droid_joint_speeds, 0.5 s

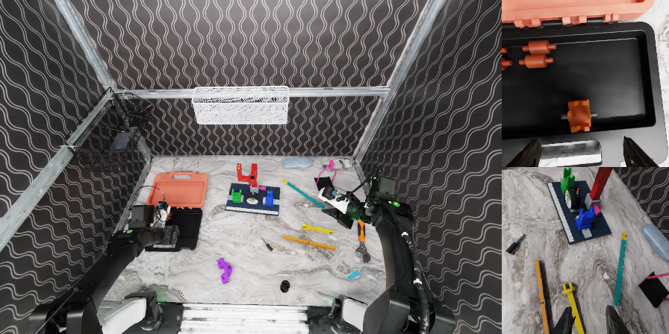R joints -17 73 64 -55 -44 -75, 303 -279 221, 50 57 -65, 85 -46 26, 29. L joints 3 64 34 -30 5 6, 265 309 83, 48 -5 -87, -6 -100 2, 73. Camera -82 -44 870, 66 4 -75, 3 -100 -3

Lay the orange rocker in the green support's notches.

[0.00, 0.00, 0.01, -0.01, 0.00, -0.01, 0.70, -0.05, 0.02, -0.03, 0.02, -0.04, -0.07, 0.22]
